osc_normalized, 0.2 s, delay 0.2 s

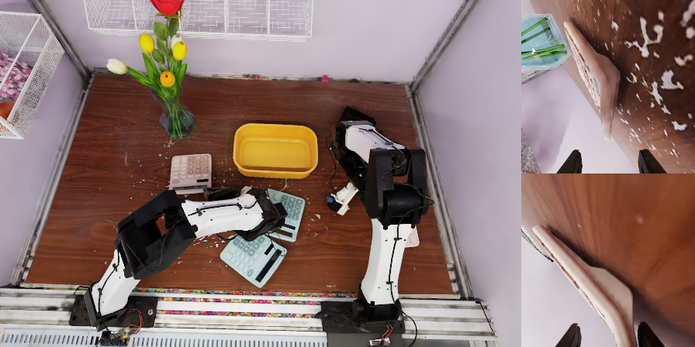R 285 -372 39, -49 -60 -63, 77 4 -63, 45. L 281 95 61, 58 65 -49, -60 -7 -80, 45. Camera -19 -35 840, 44 -1 -90, 2 -100 2

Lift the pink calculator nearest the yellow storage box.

[0.050, 0.066, 0.076, 0.006, -0.118, -0.009, 0.00, 0.060, 0.063, -0.046, 0.000, 0.000, 0.000, 0.00]
